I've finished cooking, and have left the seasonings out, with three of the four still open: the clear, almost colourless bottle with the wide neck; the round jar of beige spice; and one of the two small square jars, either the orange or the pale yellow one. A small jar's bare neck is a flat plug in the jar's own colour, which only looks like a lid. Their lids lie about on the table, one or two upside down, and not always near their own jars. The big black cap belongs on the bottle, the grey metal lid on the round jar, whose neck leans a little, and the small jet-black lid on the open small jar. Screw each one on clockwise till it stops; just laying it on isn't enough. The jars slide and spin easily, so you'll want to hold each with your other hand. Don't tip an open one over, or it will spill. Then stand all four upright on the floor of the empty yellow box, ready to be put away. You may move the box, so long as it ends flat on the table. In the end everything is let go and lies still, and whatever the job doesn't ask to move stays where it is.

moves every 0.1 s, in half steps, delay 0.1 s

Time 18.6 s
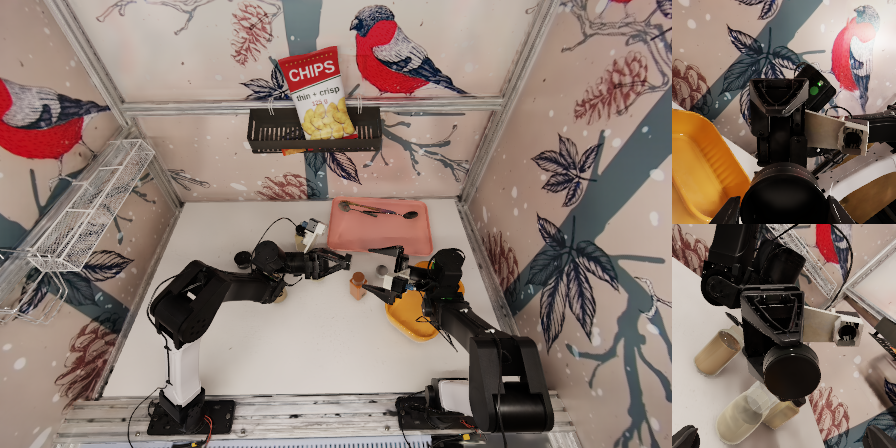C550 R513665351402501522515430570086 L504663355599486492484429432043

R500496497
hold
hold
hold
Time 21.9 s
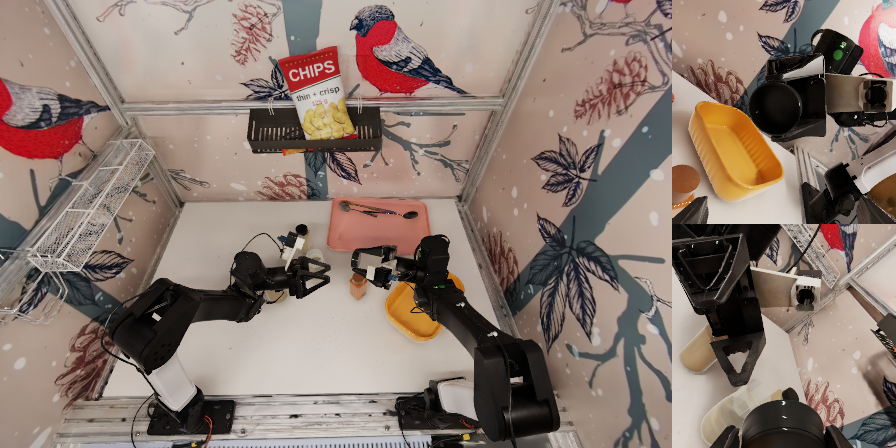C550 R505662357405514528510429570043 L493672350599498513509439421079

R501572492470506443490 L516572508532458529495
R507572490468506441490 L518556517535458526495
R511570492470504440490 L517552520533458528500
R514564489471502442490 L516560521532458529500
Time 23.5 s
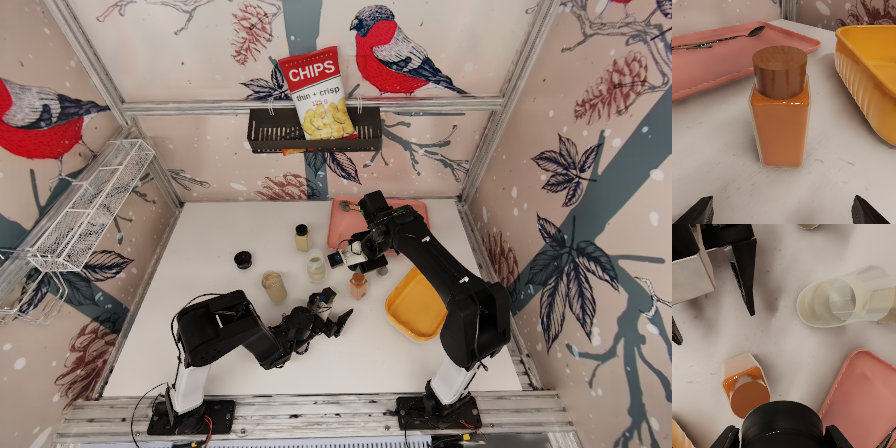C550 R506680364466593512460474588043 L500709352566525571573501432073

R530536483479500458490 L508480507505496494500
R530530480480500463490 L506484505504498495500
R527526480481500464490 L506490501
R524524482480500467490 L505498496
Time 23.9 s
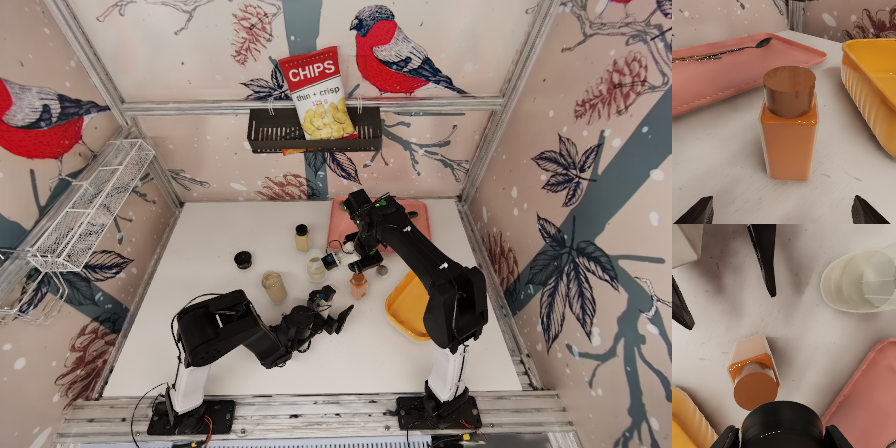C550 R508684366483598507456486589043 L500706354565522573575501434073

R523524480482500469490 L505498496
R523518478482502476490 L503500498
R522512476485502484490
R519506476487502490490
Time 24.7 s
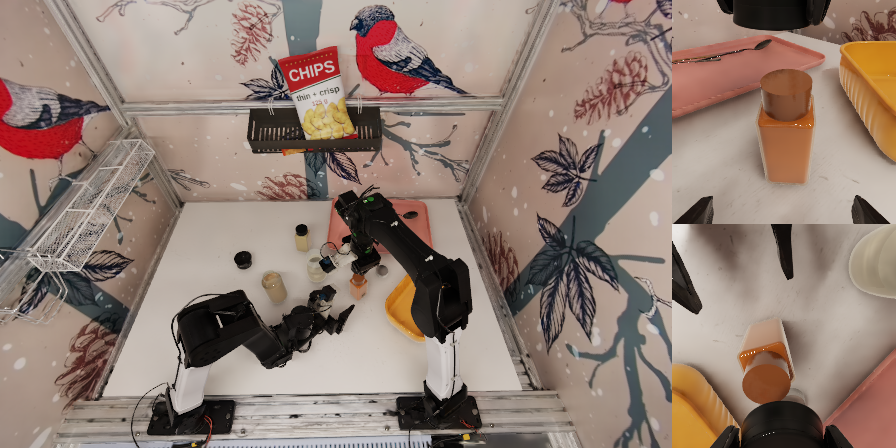C550 R510687365496600502455497589043 L501706353565522573574501433073

R505504486493500498490
R503504490
R501504494
R499504498
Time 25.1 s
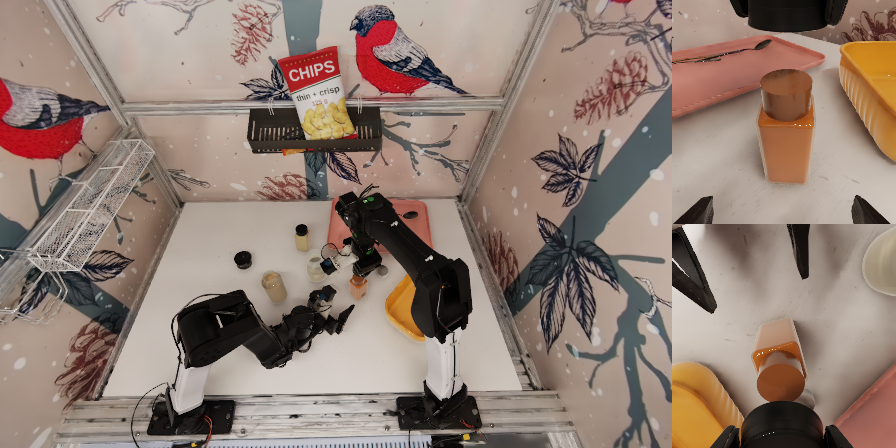C550 R511687363497600499455499589043 L501706353565522573574501433073

R499504498
hold
hold
hold
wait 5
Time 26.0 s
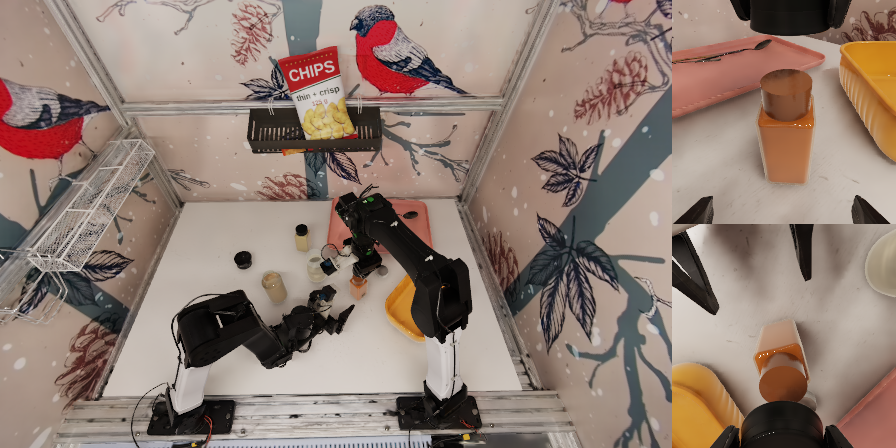C550 R511687363497600498455500589043 L501706353565522573574501433073

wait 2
L518508517507500492500
L531514532513500488500
L534512532513500488500
L529498528516502485500
L524480529517500482500
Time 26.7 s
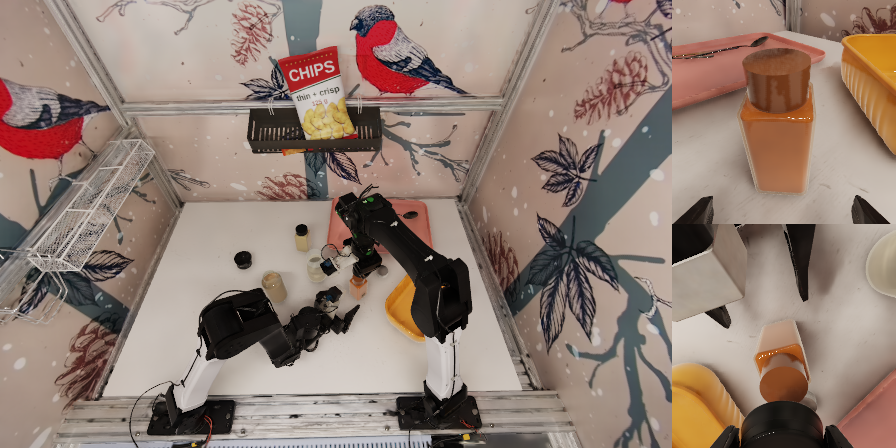C550 R511687363497600498455500589043 L506712357566518573574501433073

L523480530517500482500
L515488524513500488500
L510490520513502490500
L508492517511502492500
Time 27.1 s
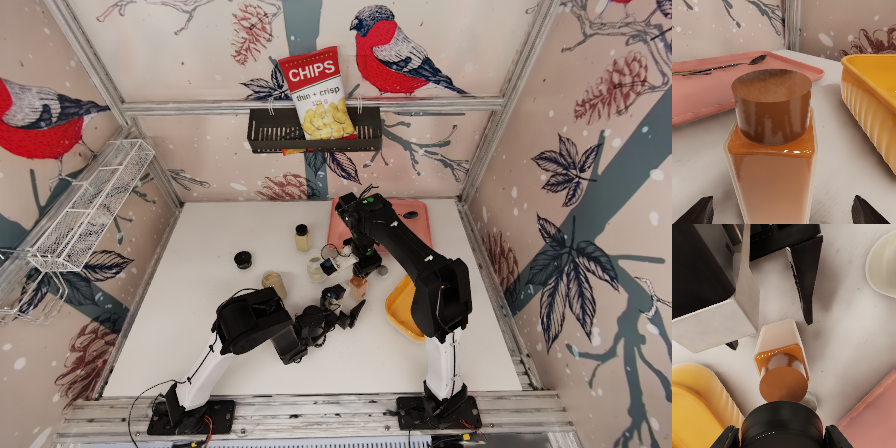C550 R511687363497600498455500589043 L510711360567509574574499433073

L508492517511500492500
L505494514508500494500
L502492509506500495500
L498492507506500498500
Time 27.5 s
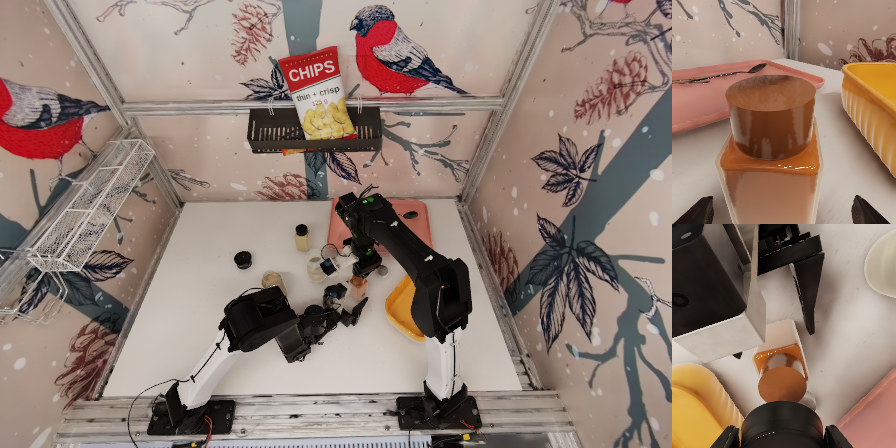C550 R511687363497600499455500589043 L512711362567505574574499433073

L496494505504500499488
L496496505504500499488
L496498505503500500480
L496498505503500500486
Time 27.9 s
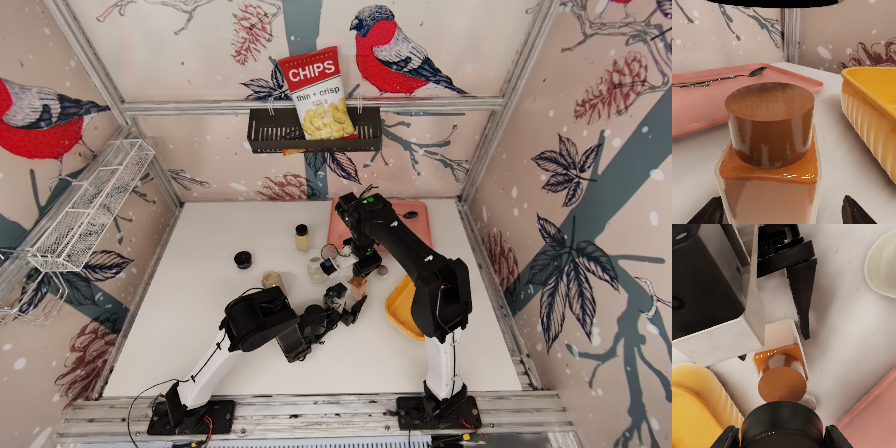C550 R511687363497600499455500589043 L512710362567504574574499433056

L495498504503500500470
L498498501503500500477
L500500500500488500486
L502500499500474500486
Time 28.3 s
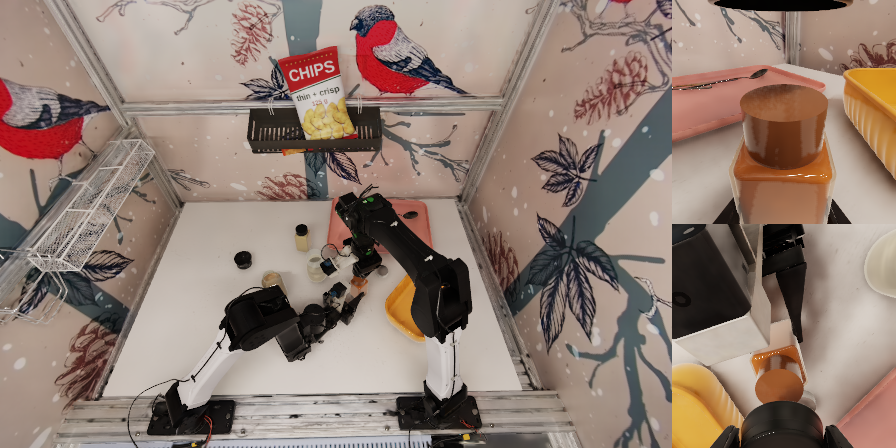C550 R511687363497600499455500589043 L511710363567503574574500433040

L502500499499462498486
L502502496497456500490
L498502497497452500490
L488504504496448501490
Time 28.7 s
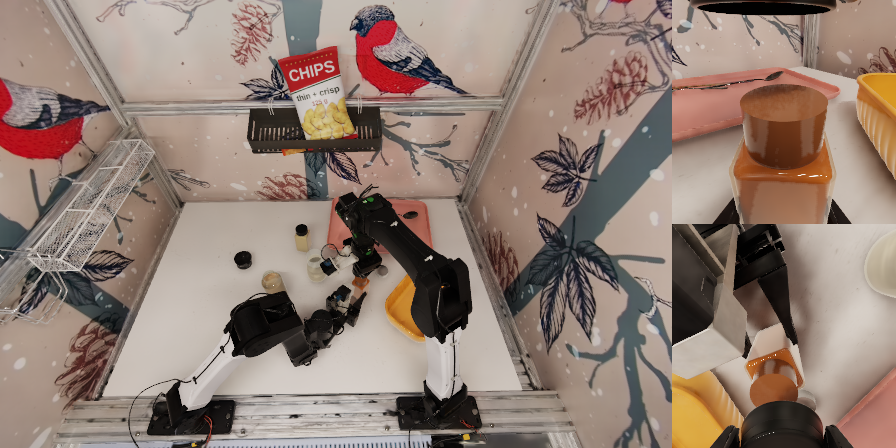C550 R511687363497600499455500589043 L513710362556502583583500444040

L483506508496458501490
L482508506496470501490
L484510502496482501490
L490508500496488501490
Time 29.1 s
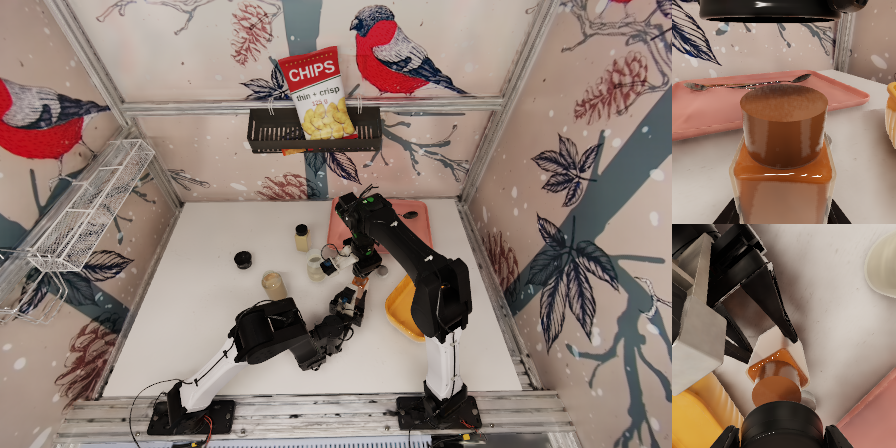C550 R511687363497600499455500589043 L511709364540502591591501460040

L498504497496494501490
L499502496
L504502495
L504502495
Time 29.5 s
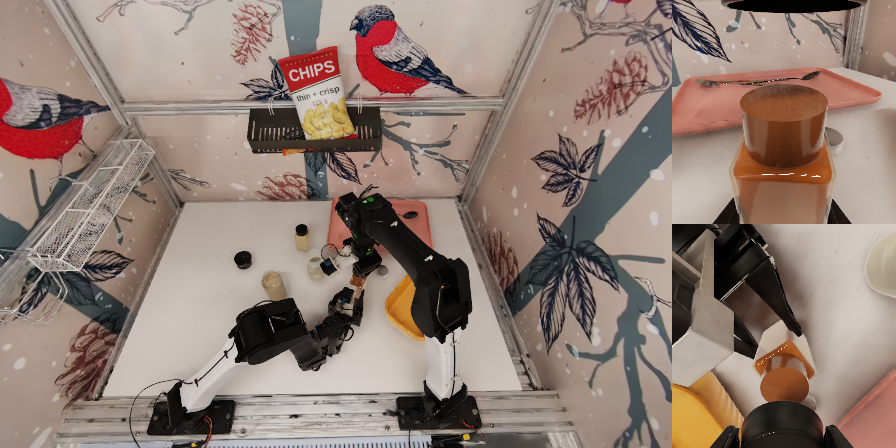C550 R511687363497600499455500589043 L510710364538502593593500462040

L502502496
hold
hold
hold
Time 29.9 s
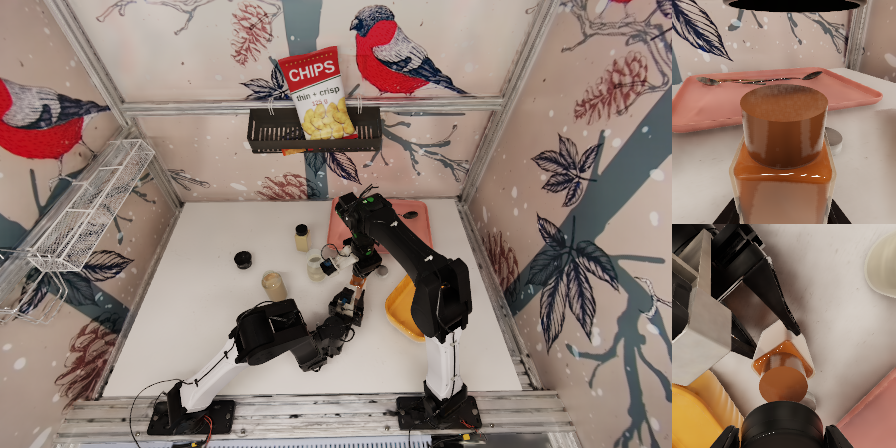C550 R511687363497600499455500589043 L511710363537503593593499463040

R500514500
R498530501500500497490
R498542501
R495542506
R493540508
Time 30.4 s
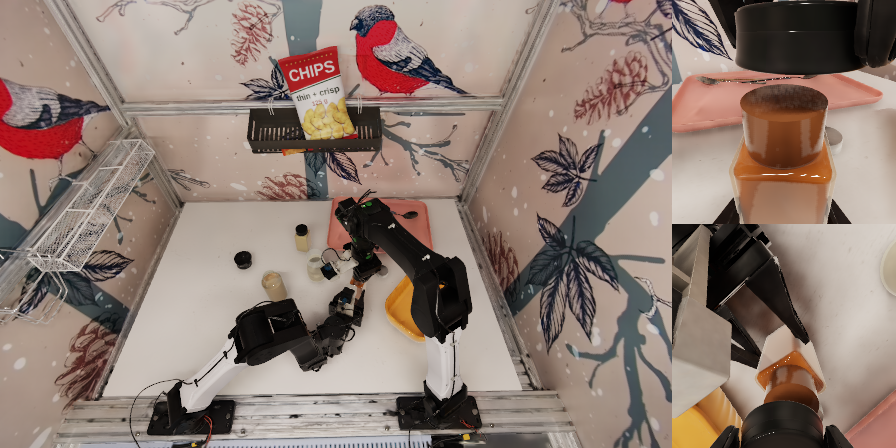C550 R511694362498600496455503589043 L511710363537503593593500463040

R493538510507500500490
R498538507504500499504
R502532506
R503536508
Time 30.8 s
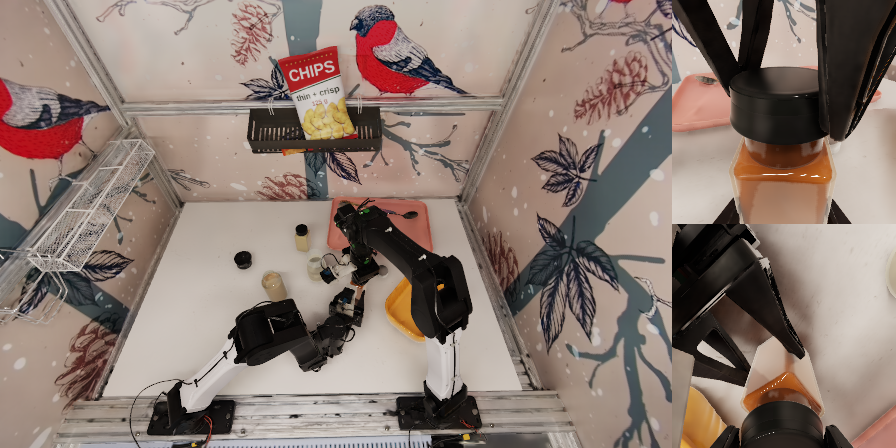C550 R510697363497600499455500589043 L511710363538503593593500462040

R503542508
R503542508
R502542506
R502542506496500495500
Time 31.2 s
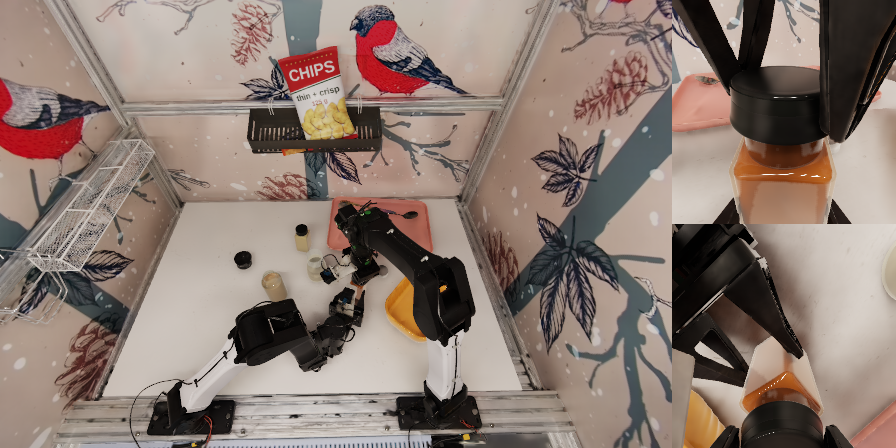C550 R510697363496600500455498589043 L511710363538503593593500462040

R502542506496542495500
R504542505495584496500
R504542505493618498500
R504542505493638498500
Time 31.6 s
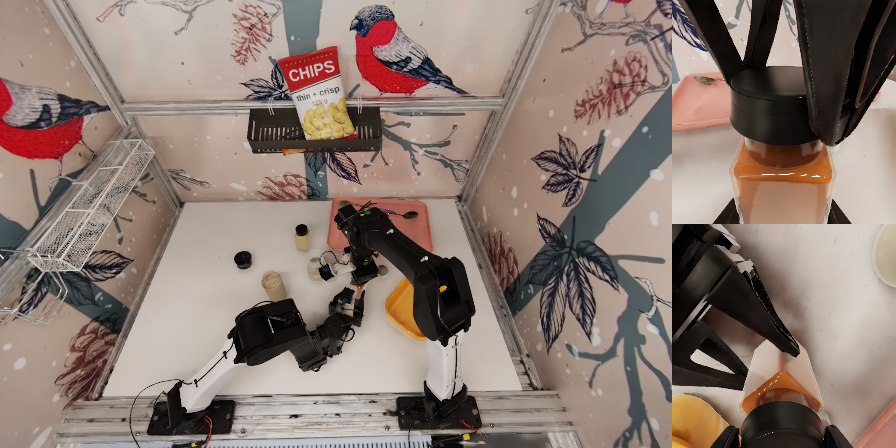C550 R510697363496600501479498598043 L511710363538503592592500462040

R502542503493650498500
R502542503492654499500
R502542503492658499500
R502540503492658499500
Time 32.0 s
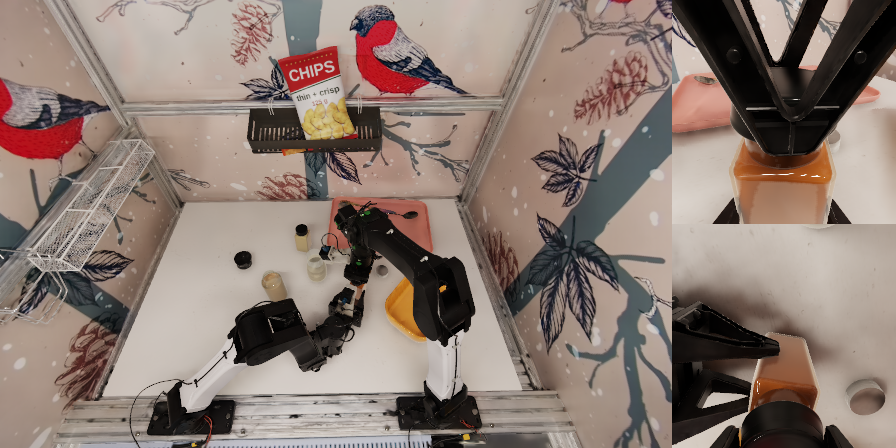C550 R511697364495600503547499588043 L511710363538503592592500462040

R501540502492658499500
R501540502492658499500
R502524499496614498500
R500508497498572497500
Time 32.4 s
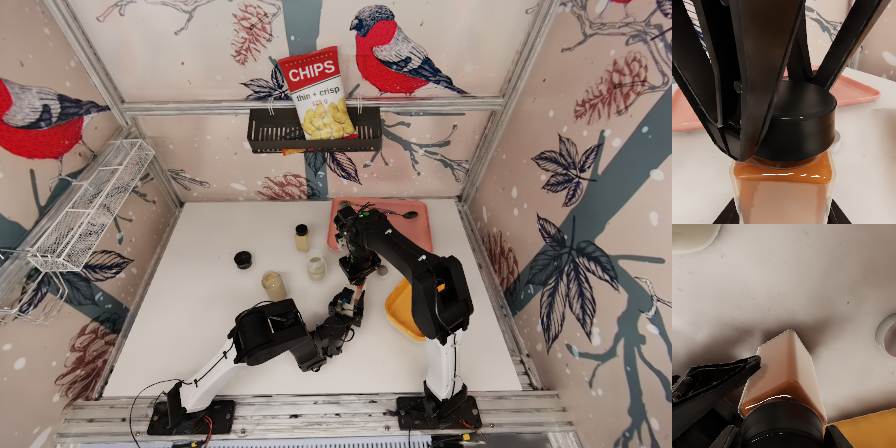C550 R511699364497600504593501537043 L511710363538503592592500462040

R502508496498538497490
R502508496498520497504
R502508496498512497500
R502508496498506497500
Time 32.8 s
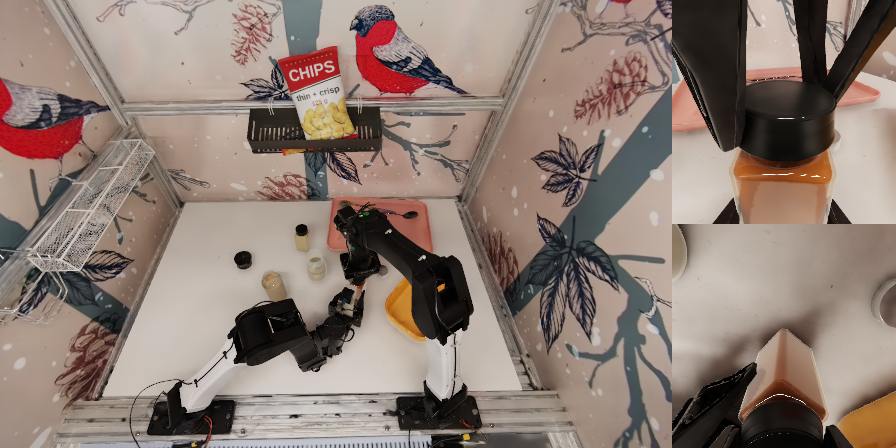C550 R511699364497600505597502523043 L511710363538503592592500462040

R502508496498504497490
R502508496
R502508496498500497504
R500508497
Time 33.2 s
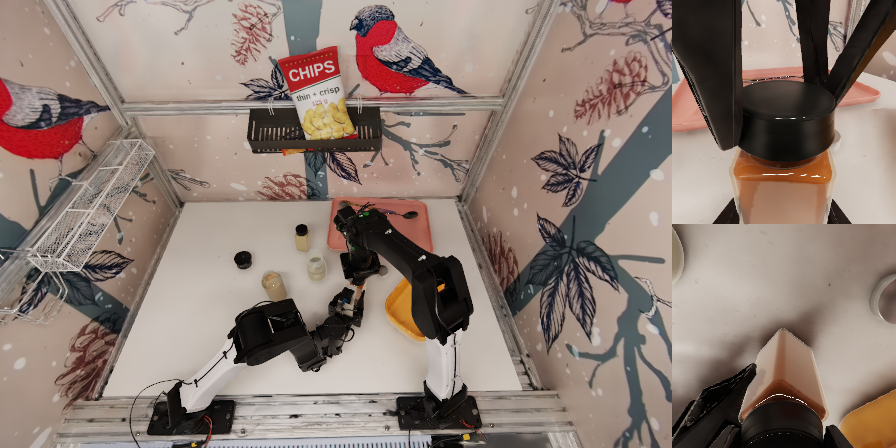C550 R511699364498600505598501520043 L511710363538503592592500462040

R500508497
R502508499497500500490
R500508497
R500508497497500500504
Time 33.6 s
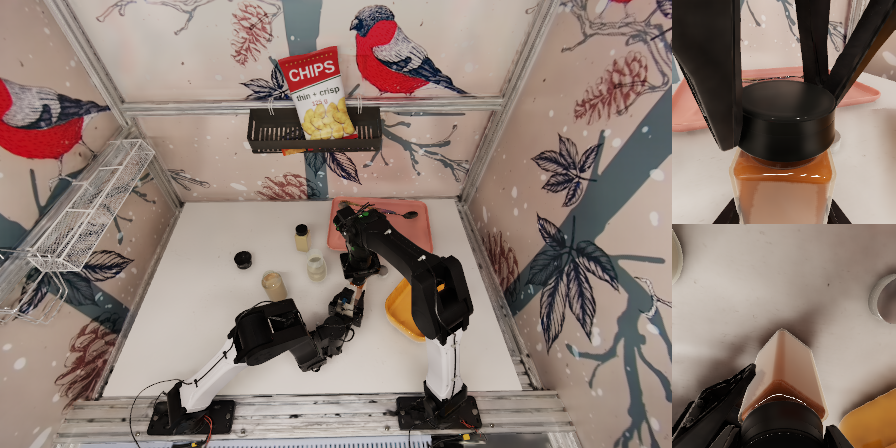C550 R512699364498600505598501520043 L511710363538503592592500462040

R500508497
R500508497497536500500
R500508497497572500490
R500508497497600502490
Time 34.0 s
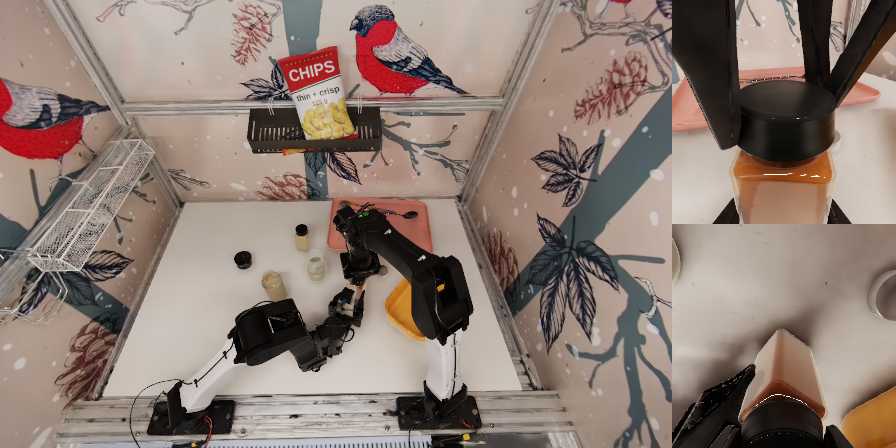C550 R512699364498600505599501513043 L511710363538503592592500462040

R500508497497616502504
R500508497497588502500
R499508498497556502500
R499508498498528501490
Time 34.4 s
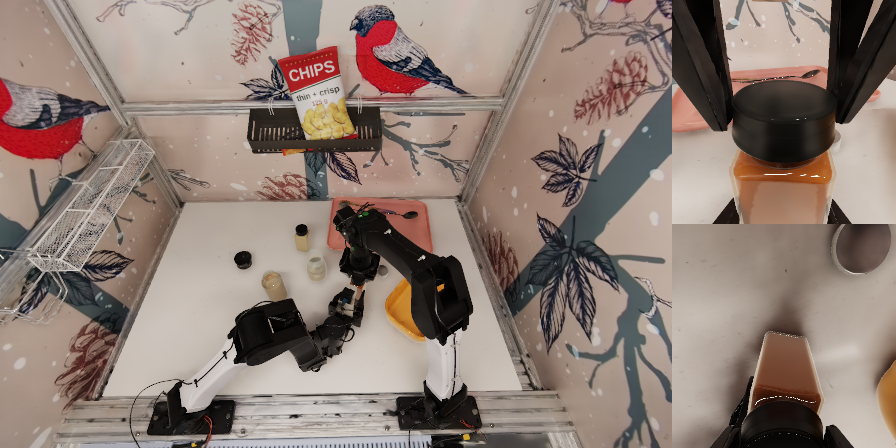C550 R512699364500600505594502465043 L511710363538503592592500462040

R499508498498514501490
R499508498497508500504
R499508498
R499508498
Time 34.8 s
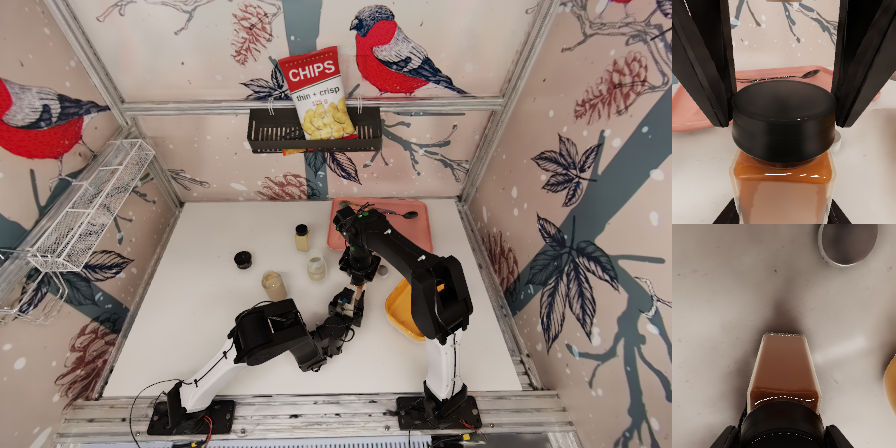C550 R512699364500600505591502459043 L511710363538503592592500462040

R499508498497500500490
R499506498
R499508498497500500504
R499506498
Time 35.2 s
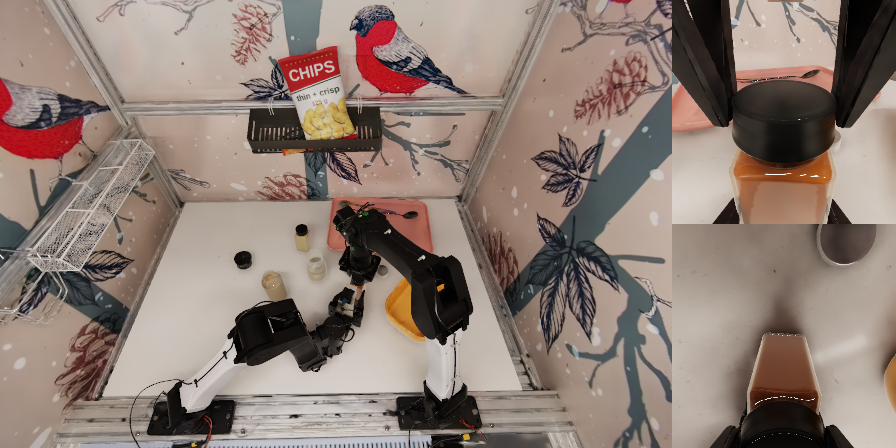C550 R512699364500600505591502459043 L511710363538503592592500462040

R499508498
R499508498497500500490
R499508498497536502490
R499508498497572502504
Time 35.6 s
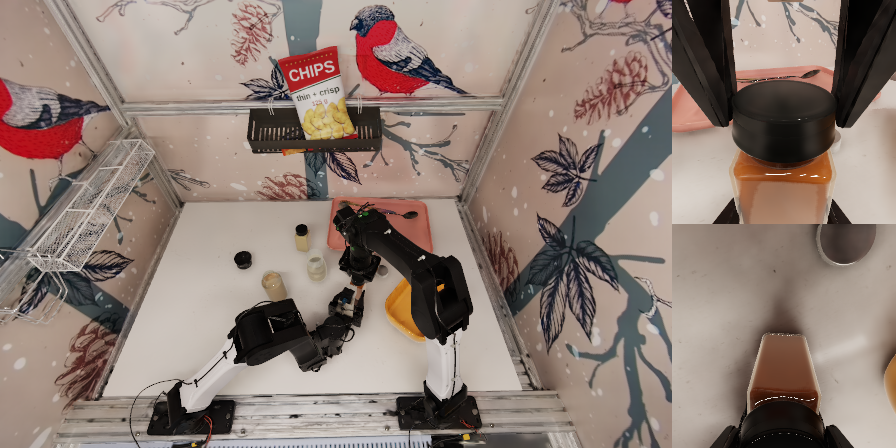C550 R512699364500600505590502456043 L511710363538503592592500462040

R499508498497602502500
R499508498497616502500
R499508498497588502490
R499508498497558502490
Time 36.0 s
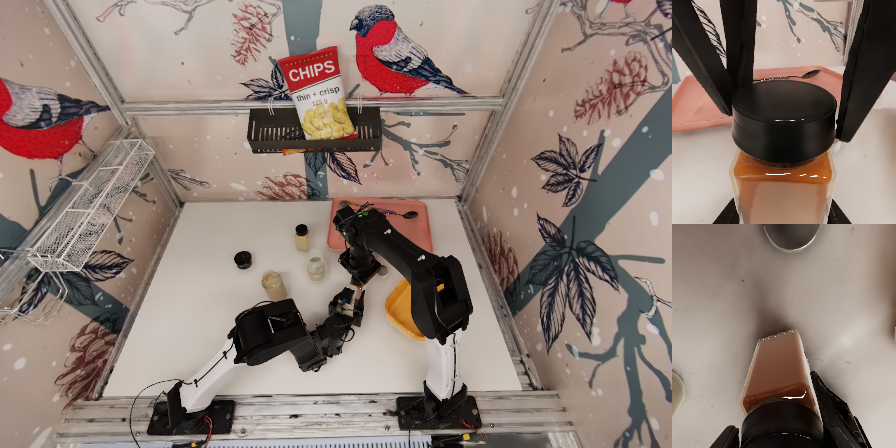C550 R512699363502600505562503421043 L511710363538503592593500462040

R499508498497534502504
R499508498498522501500
R497508500498522501500
R497508500497522502490
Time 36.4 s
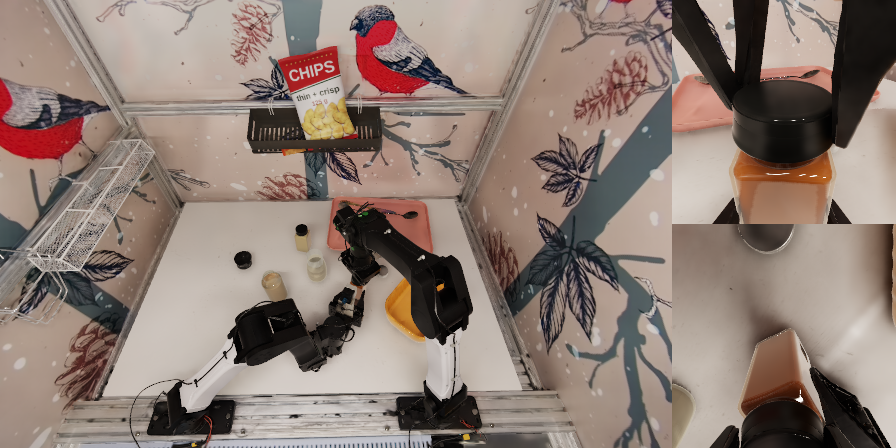C550 R513699363503600505558502418043 L511710363538503592592500462040

R497506500498522504490
R497506500498522504504
R497508500498522504500
R497508500498522504500
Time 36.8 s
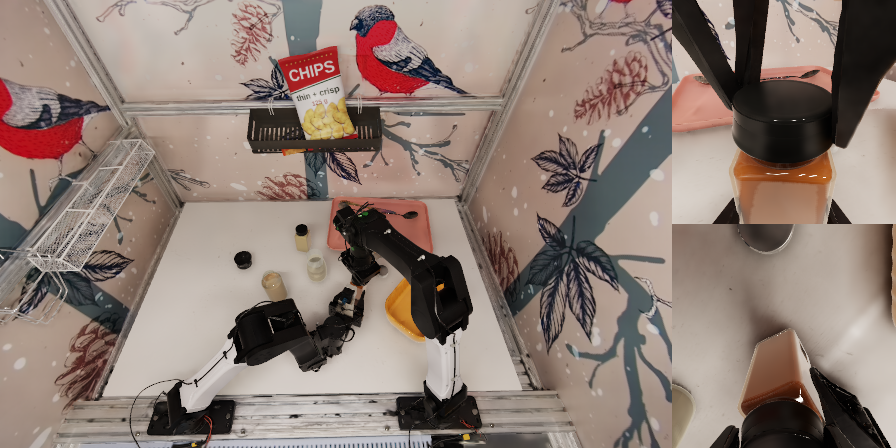C550 R513699363503600505558502418043 L511710363538503592592500462040

R497506500498520504490
R497506500498520504490
R497506500498520504504
R500500503497514502514
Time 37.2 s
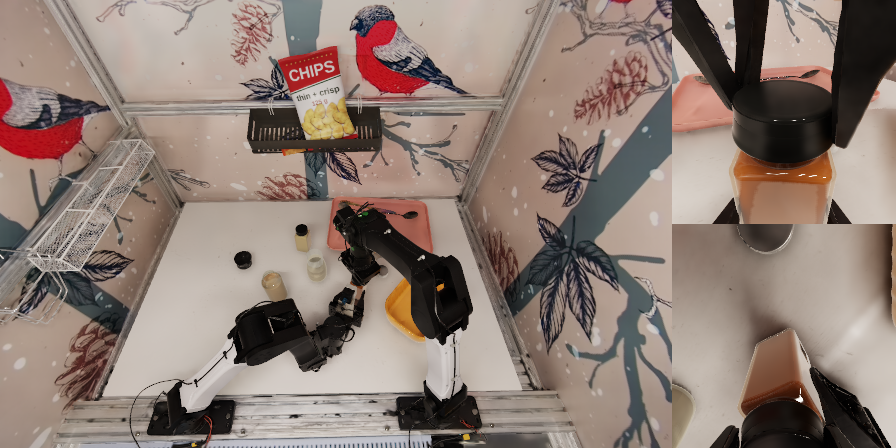C550 R513699363503600505558502418043 L511710363538503592592500462040

R501494504497506502500
R504484505500502503507
R504460509505498504500
R503422510511496504500 L499500498500500497516
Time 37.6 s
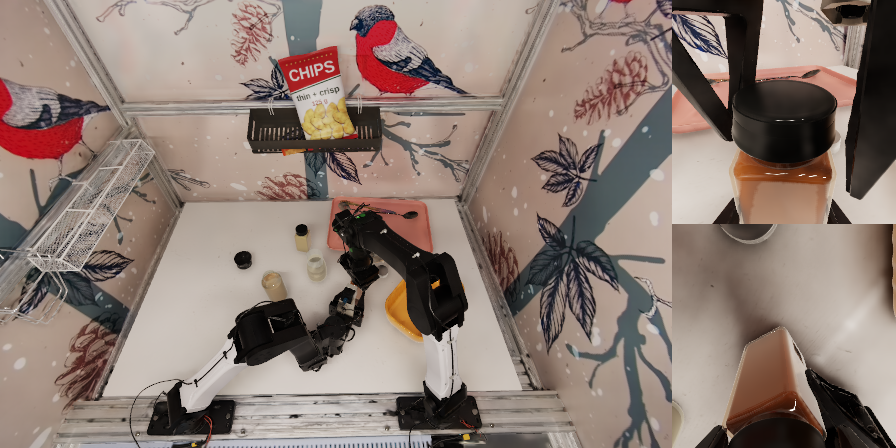C550 R512702362503600500555498416055 L511710363538503592592501462040

R503394510512494503500 L499500498500500497516
R504376505522484499500 L499500498500500497528
R508372494528474494500 L500494497500500497516
R512396486526474491500 L502492499501500494508
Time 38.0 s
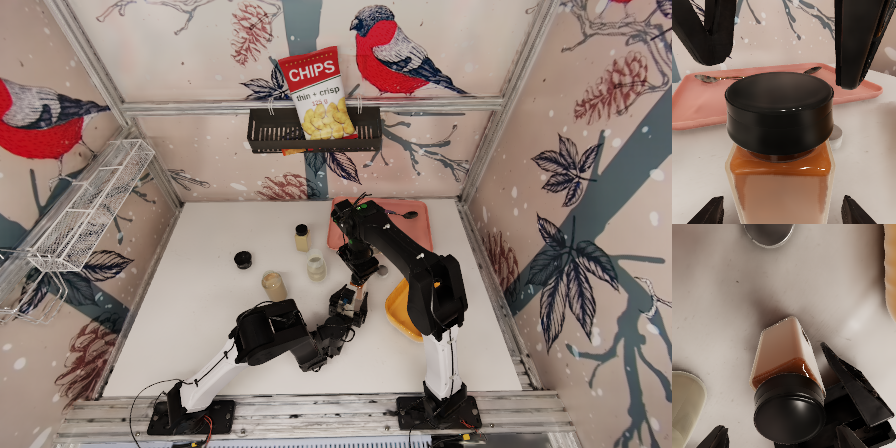C550 R511692363503600504558501419055 L511711363538504593593501462069

R512412486530472490500 L490474477
R512428493534468489500 L479458456499498496500
R513442498530474490500 L479454456
R511452502531474492500 L465446456499490488500
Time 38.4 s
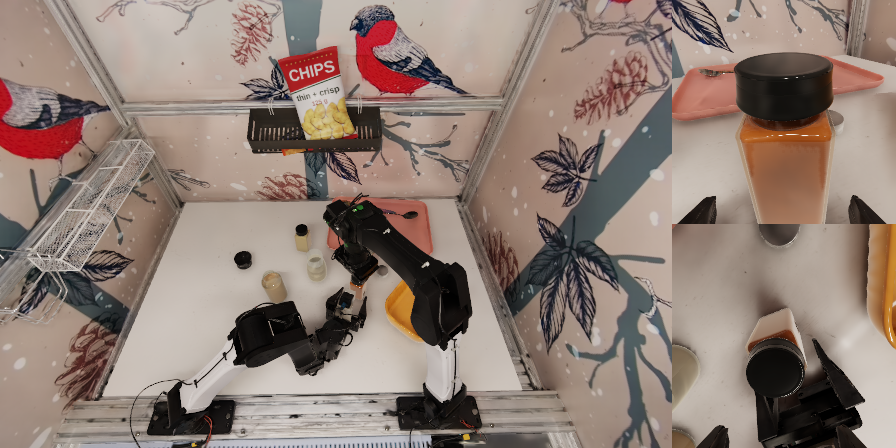C550 R510687359508599510568502427055 L508712359537507593593504462070

R508456511534476492500 L445456464498480487500
R507456510536474491500 L422474459494472489500
R502450516532480496500 L440478470494478489500
R502452519533480498507 L434470485496474485500
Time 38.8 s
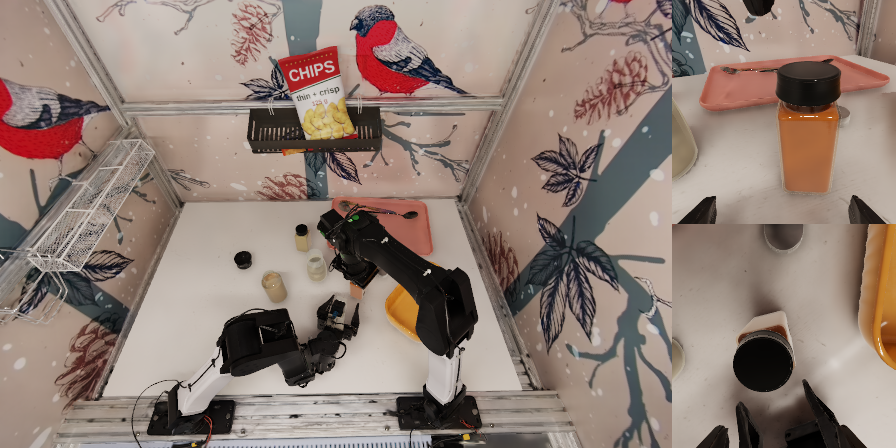C550 R510687356513598518577501437055 L500709351530508595595503470070

R503456518533478498507 L422468496496470485500
R504460512534474495500 L405474497495466486500
R501454514533478498500 L423478498494472489500
R500454520533478498506 L422482499496472491500
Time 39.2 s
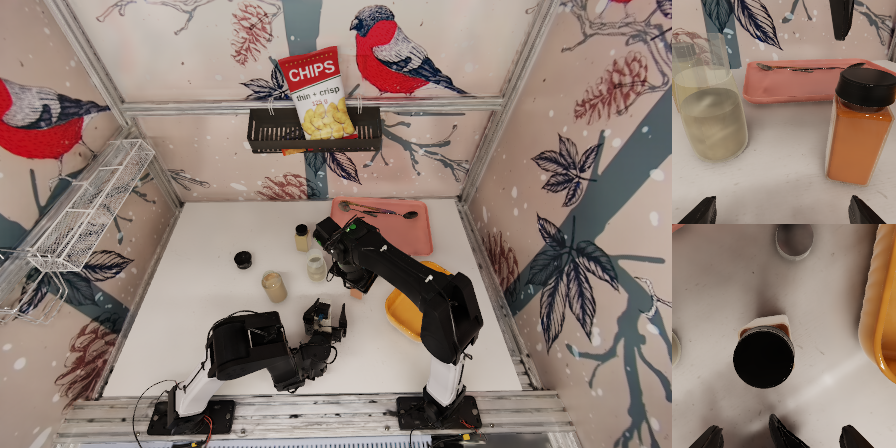C550 R510688355515596524583501444061 L490707350519509598598499481070

R500454520535478496506 L415486496496470491500
R500458517535476494500 L401490495495468494500
R499456518533480498500 L419488496497472492500
R502460526533480498506 L419490498497472492510
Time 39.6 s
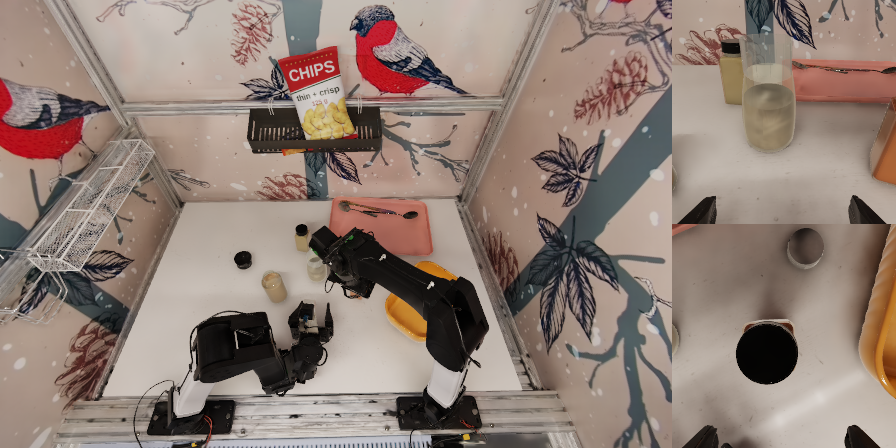C550 R509690353518593533589499455066 L476705349505511599600497495070

R505468534533480498506 L410492500497470492509
R506474535534478495500 L398494501498468494505
R501470534533480498500 L411494502499470496500
R497458532530486503500 L425494506499474496509
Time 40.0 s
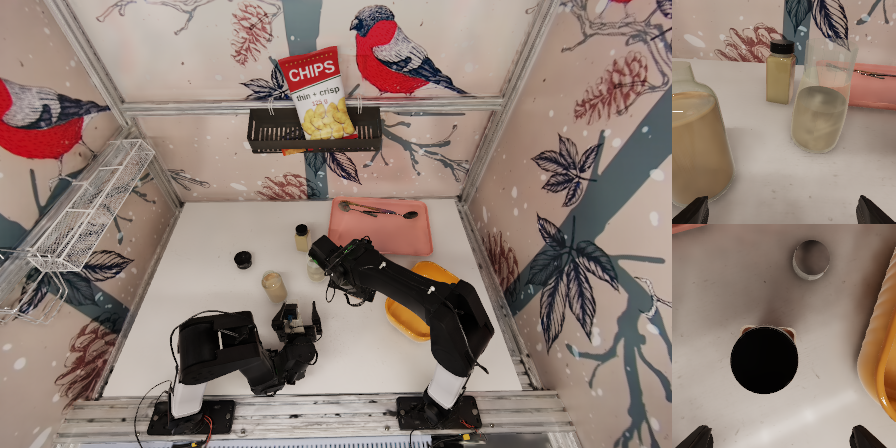C550 R511693354519590538592496462072 L466705348495512599600495506078

R494448532528492507500 L434494509499478496509
R496444531524496509500 L438494511499480496505
R499446526523496508500 L444494509499482496500
R500448523520498507500 L455496506500484497500
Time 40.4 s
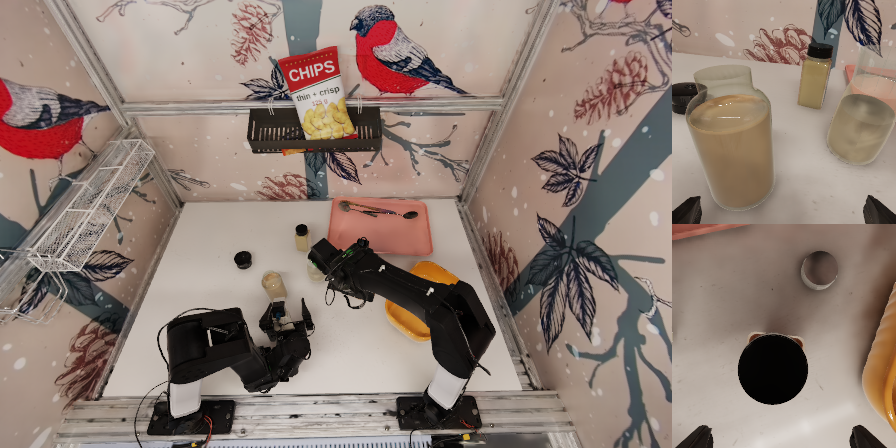C550 R510694355519589542594497466072 L457705350485513598598493516086

R501448522520498507500 L461494504499486498500
R500454517518498507500 L464494505499488498500
R500468513512500506500 L464494505499488498500
R500484510507500502500 L464496505500488500500
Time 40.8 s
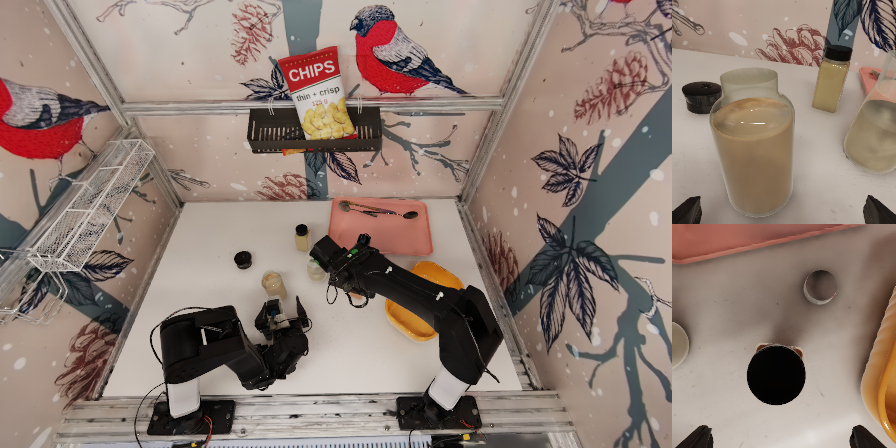C550 R511688357516586549594501467072 L454705350481513597598492520086

R499496506 L465496504500490500500
R498500504 L470496503500492500500
L477494502502492499500
L484492502502494499500
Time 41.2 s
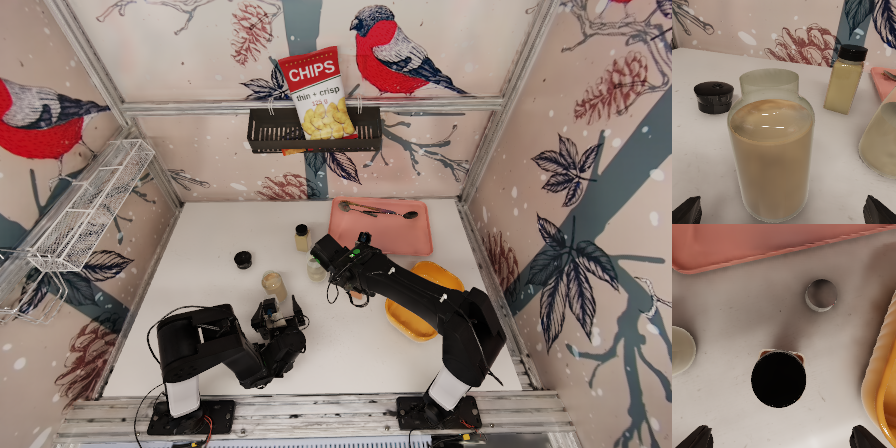C550 R511687358516585550595502467072 L451705351478514597597493523086

L486490501500494497500
L486490501500494497500
L486490501502494499500
L488494501
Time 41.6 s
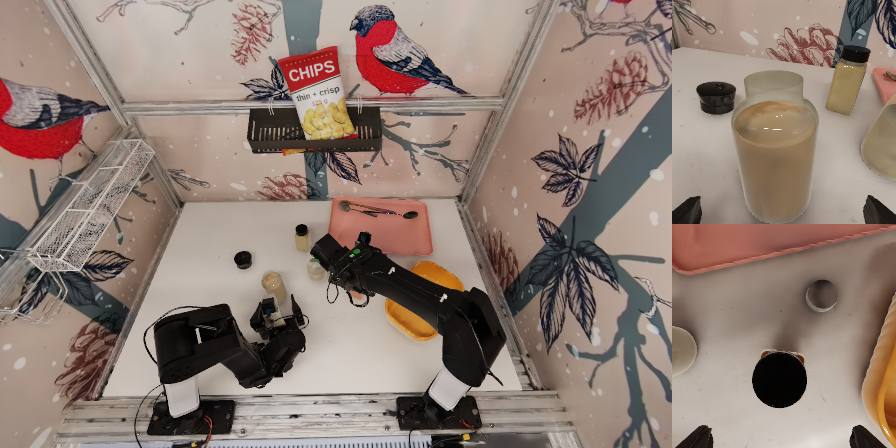C550 R510687358515585551595502467072 L450704351477514596597492524086

L492500499
R499504498 L494500499
R499504498
hold
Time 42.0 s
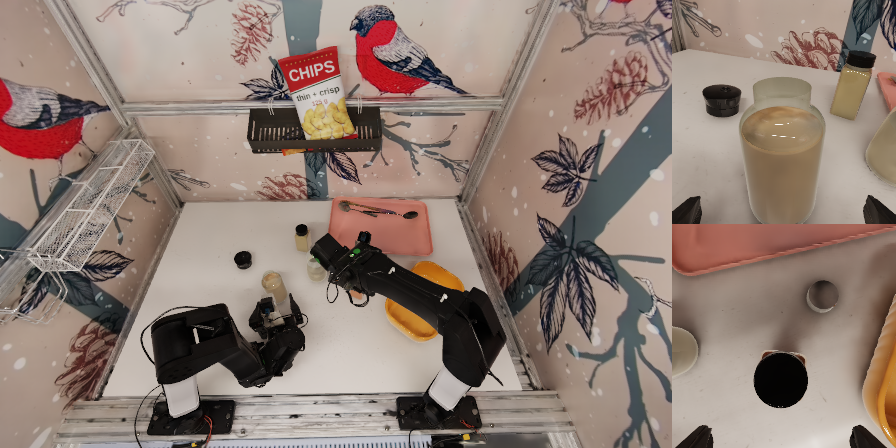C550 R510687358515585551595502467072 L449704351476513596596492526086

hold
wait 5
R504522515
R507542530
R508558537
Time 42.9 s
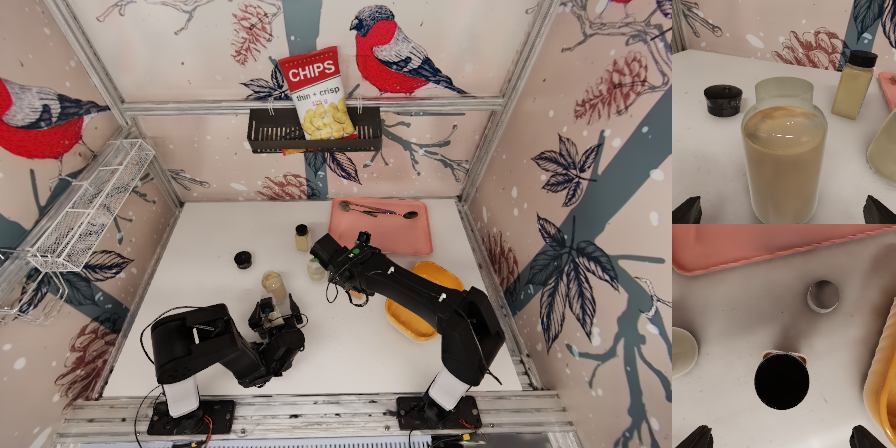C550 R510688360515585551594503467072 L449704351476513596596492526086

R512570533
R508560524
R504548519
R498530511
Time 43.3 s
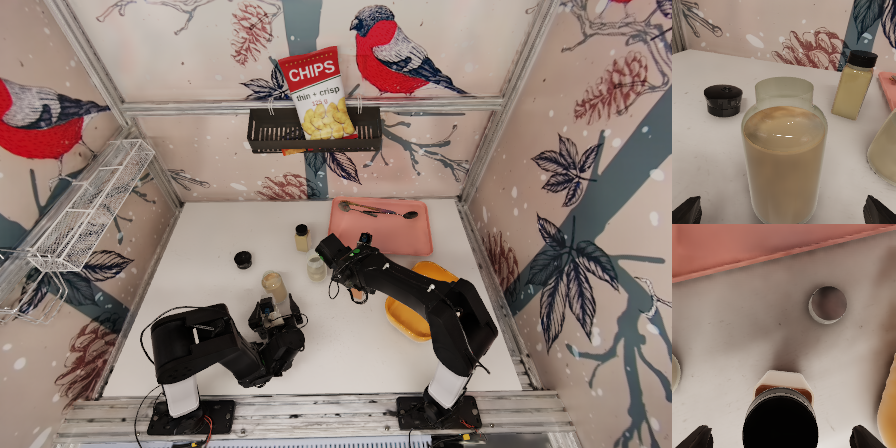C550 R512696365517585550594502466072 L449704351476513596596492526086

R499520506
R502516499497496500492
R504516495496496498492
R505516494496496498482
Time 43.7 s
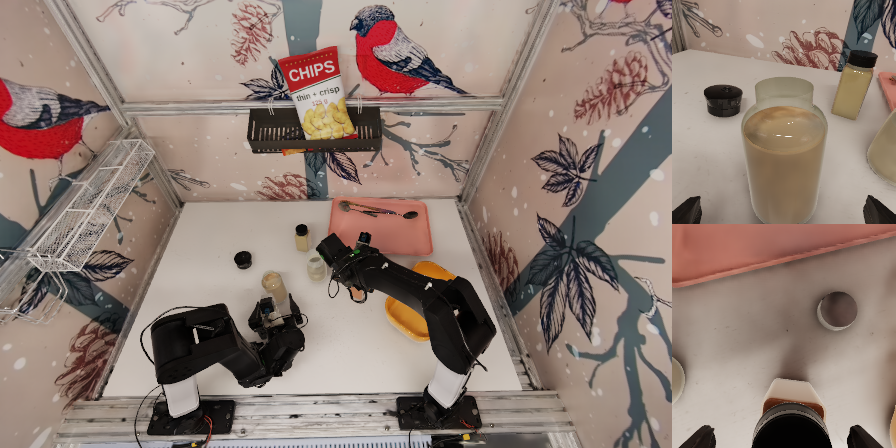C550 R511697366515584552594503467065 L449704351476513596596492526086

R508516494496498498486
R506514495496498498470
R503508498497500500477
R504478499499500498486
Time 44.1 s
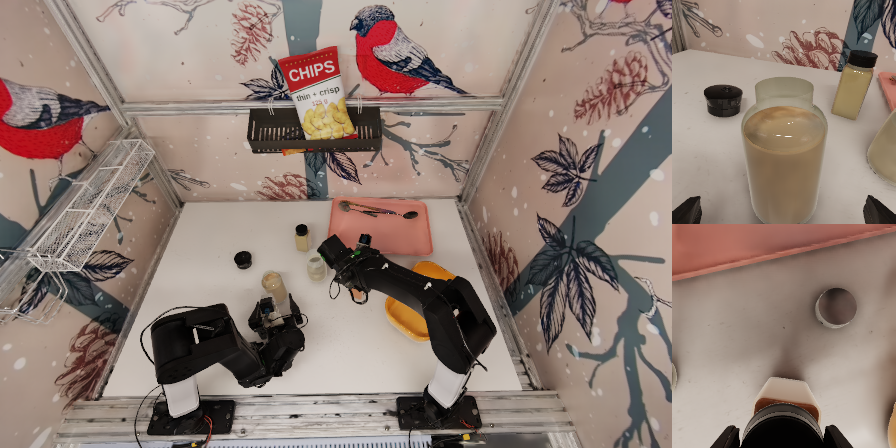C550 R512699365515585551595502468043 L449704351475513596596492526086

R507450500499500498486
R525422504500506500486
R542396509504510502490
R554390509506514505490
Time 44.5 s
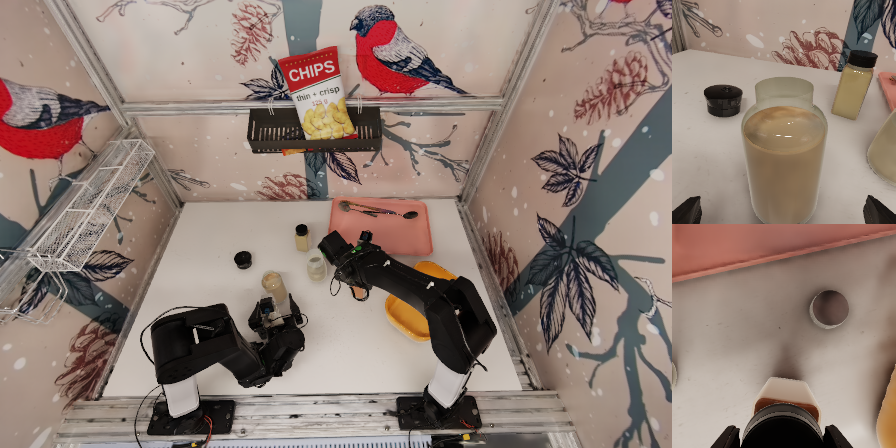C550 R514693367517586549594501466043 L449704351475513596596492526086

R560388503508514504490
R552394499508512504490
R546404498507510502490
R542414496507508502490
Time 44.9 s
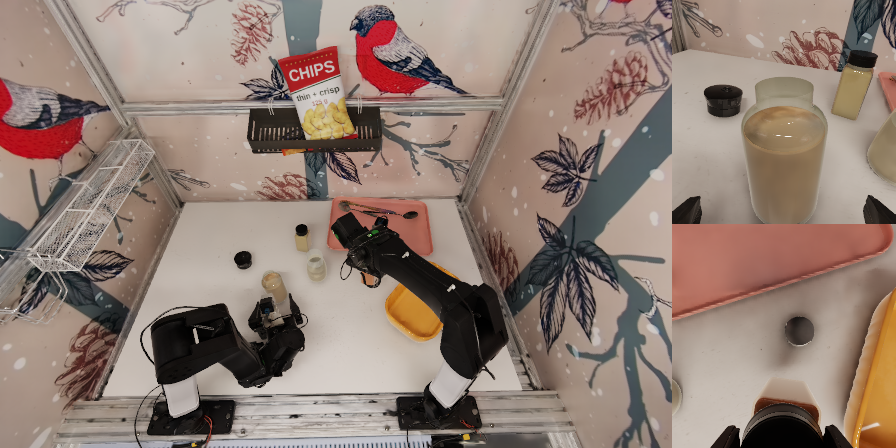C550 R522681368519585549591503459043 L449704351475513596596492526086

R544420495507508502490
R544422492507508502490
R544422492507508502490
R548424491508510504490
